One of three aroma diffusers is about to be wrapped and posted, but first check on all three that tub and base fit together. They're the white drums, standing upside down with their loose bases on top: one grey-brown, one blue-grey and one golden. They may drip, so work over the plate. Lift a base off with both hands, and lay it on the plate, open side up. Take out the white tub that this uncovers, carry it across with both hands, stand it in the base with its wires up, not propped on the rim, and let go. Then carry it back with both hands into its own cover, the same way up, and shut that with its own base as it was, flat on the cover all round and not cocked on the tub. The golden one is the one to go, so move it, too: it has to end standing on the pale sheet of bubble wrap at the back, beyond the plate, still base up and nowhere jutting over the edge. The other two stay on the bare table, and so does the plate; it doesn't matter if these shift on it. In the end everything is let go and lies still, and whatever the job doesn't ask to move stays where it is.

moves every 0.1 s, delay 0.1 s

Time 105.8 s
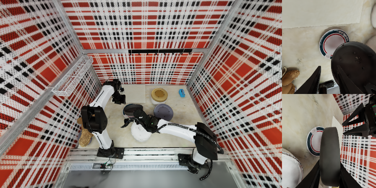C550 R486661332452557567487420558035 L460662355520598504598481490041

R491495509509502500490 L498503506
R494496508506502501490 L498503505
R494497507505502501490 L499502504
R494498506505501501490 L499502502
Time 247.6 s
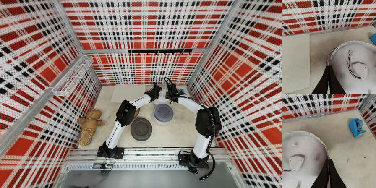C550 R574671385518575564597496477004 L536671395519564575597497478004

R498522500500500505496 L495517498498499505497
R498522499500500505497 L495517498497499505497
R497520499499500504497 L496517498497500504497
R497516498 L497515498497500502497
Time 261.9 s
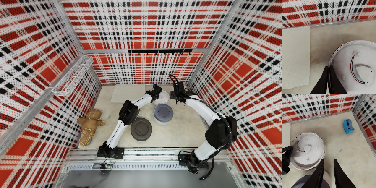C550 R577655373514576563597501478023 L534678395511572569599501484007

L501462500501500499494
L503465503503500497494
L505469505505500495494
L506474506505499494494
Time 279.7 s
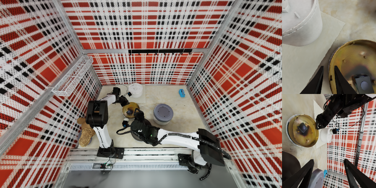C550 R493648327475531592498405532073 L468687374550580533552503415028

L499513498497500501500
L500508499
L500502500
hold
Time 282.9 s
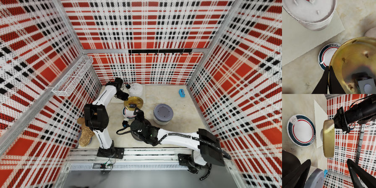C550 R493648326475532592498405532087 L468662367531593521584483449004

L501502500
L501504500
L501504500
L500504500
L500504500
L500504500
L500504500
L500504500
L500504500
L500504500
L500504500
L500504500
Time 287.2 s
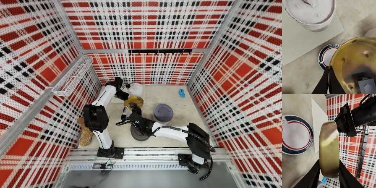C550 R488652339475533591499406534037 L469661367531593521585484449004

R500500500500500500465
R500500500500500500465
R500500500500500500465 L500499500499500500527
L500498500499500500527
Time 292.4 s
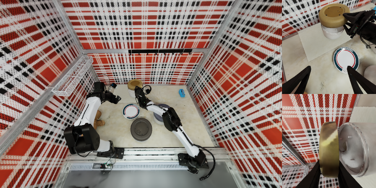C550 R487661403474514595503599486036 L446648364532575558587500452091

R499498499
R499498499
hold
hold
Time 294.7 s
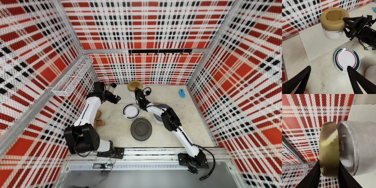C550 R487665402472512595502599488036 L446648364531575559588501452091

R500506501
R500505501
R501503501
hold
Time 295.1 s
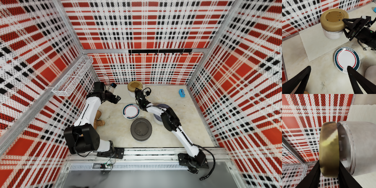C550 R487667402472512595503599488036 L446648364531575559588501452091

R501498500
R501497500
R501498500
R501497501
R500497501
R500497500
R500497501
R500497501
R500497501
R500497500
R500497500
R500497500
R500497500
R500498500
R500497500
R500497500
R500496500
R501496498
R501496497
R501497496
R501497496
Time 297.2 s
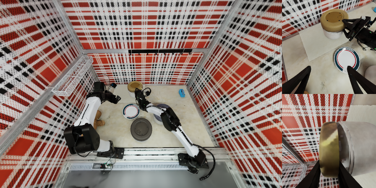C550 R487667402472512595503599488035 L446648364531575559588501452091

R501497496
R501496496
R500496496
R500496496
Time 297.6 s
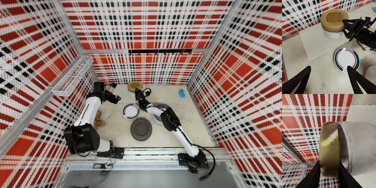C550 R487668402472512595503599489035 L446648364531575559588501452091

R500496496
R500496497
R500496497
R499496498
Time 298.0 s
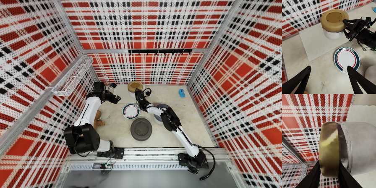C550 R488668402472512595503599489035 L446648364531575559588501452091

R499497498
R498497499
R499498499
R499498499
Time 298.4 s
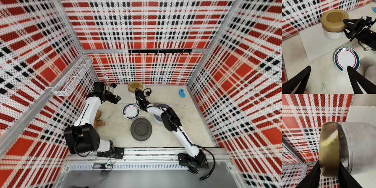C550 R488667402472512595503599488035 L446648364531575559588501452091

R499498500
R499498500
R499498500
R499498500
R499498500
R499498500
R499498500
R499498500
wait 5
R500499498500500501514
R501500496500501501507
R502503492500501501506
R505507488
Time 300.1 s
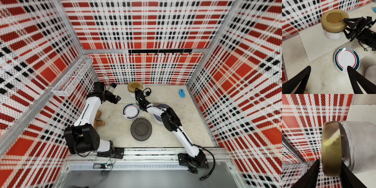C550 R487666401472512595503599488043 L446648364531575559588501452091

R508510485
R510510484
R510507485
R511503486501503501500
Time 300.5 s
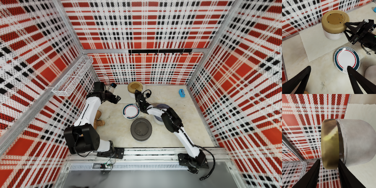C550 R487668395470514594504599487042 L446648364531575559588501452091

R510501490501503501500
R510502493501503501500
R510506498501503501500
R510512500499503500500
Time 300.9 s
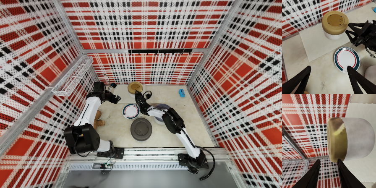C550 R487665391469511595502599489042 L446648364531575559588501452091

R510516501498503499500
R510517502498503498500
R510516502498503498500
R510516502498503498500
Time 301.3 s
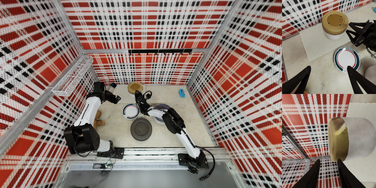C550 R488665391469510595501599489042 L446648364531575559588501452091

R509515502498503498500
R507511502499502498500
R504507502
R502506502
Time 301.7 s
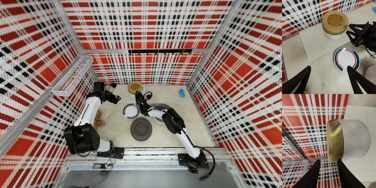C550 R489667391471512595502599488042 L446648364531575559588501452091

R501506501
R501506501
R501506501
R500506501
R500506500
R500506500
R500506500
R500505500
R500505501
R500505500
R500505500
R500505500
R500505500
R500504500
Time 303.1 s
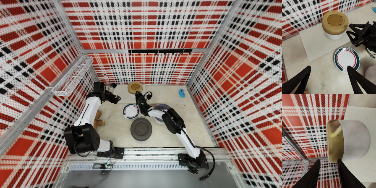C550 R489667391471512595503599489042 L446648364531575559588501452091

R500502500
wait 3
R500488497501500501500
R501476494502500502500
R502468488502498502500
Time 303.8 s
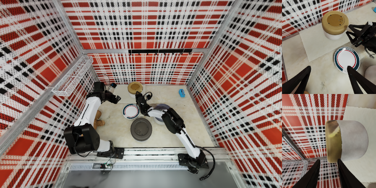C550 R489669391471513595504599488042 L446648364531575559588501452091

R503456484503497501500
R509441481506492496500
R512430481508488491500
R524432478509482482500
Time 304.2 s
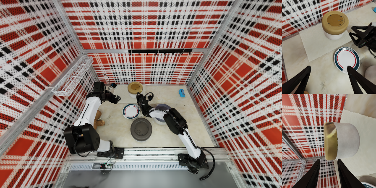C550 R493667387470516594510599487042 L446648364531575559588501452091

R536439478510478474500
R550454475510475468500
R555464472511473465500
R549474471511475469527
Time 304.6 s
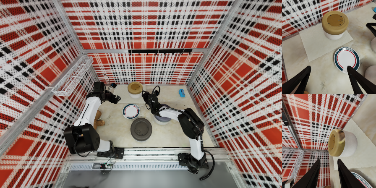C550 R508655381458519589535593496042 L446648364531575559588501452091

R540481472510478473527
R524488478508483481538
R514492482505488487524
R503490487504491494513
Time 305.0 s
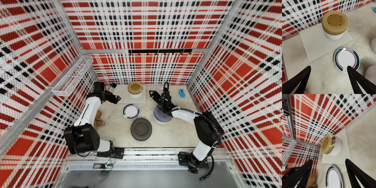C550 R526653377452526584558581508085 L446648364531575559588501452091

R498486490503494498500
R496480492504495501500
R497478494504497502500
R497478494503497502500
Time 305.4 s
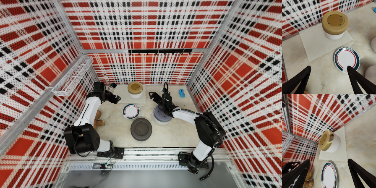C550 R526656375449529581562578511092 L446648364531575559588501452091

R498477495503498502500
R498479495503498502500
R499486497502499502500
R498495499
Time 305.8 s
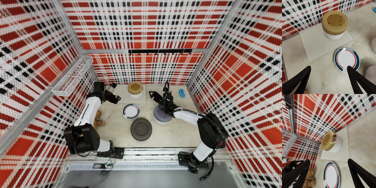C550 R526651374447526581560579514092 L446648364531575559588501452091

R499501500
R499502500
R500502501
R500502501
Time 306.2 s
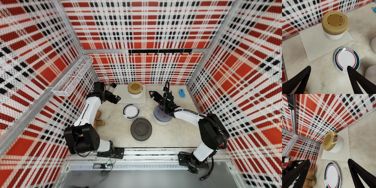C550 R526650374447525581560579515092 L446648364531575559588501452091

hold
hold
hold
hold
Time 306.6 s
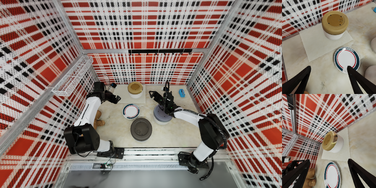C550 R526650374447525581560579515092 L446648364531575559588501452091

hold
hold
hold
hold
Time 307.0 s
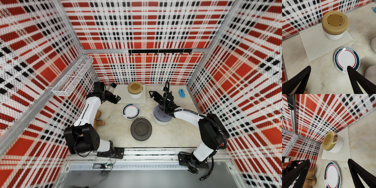C550 R526650374447525581560579515092 L446648364531575559588501452091

done
